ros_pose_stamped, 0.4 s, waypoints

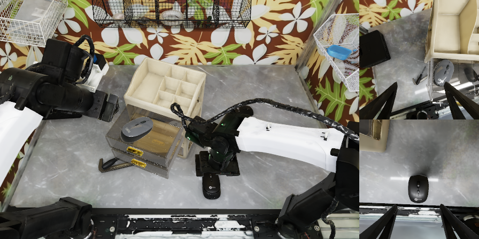R 145 -92 84, 1 2 -100, 3 -100 -2, 78. L 256 227 287, 56 -15 -82, -32 -95 -5, 91. Camera -149 17 761, 60 0 -80, 0 -100 0
right_pose: {position: {x: 0.1447, y: -0.0919, z: 0.0841}, orientation: {x: -1.000, y: -0.015, z: -0.007, w: 0.009}}
right_gripper: {position: 0.0776}
left_pose: {position: {x: 0.2557, y: 0.2275, z: 0.2868}, orientation: {x: 0.939, y: -0.163, z: 0.303, w: 0.027}}
left_gripper: {position: 0.0907}

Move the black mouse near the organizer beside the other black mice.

right_pose: {position: {x: 0.1390, y: -0.0982, z: 0.0778}, orientation: {x: -1.000, y: -0.016, z: 0.007, w: -0.009}}
right_gripper: {position: 0.0780}
left_pose: {position: {x: 0.2513, y: 0.2233, z: 0.2802}, orientation: {x: 0.936, y: -0.187, z: 0.292, w: 0.050}}
left_gripper: {position: 0.0920}
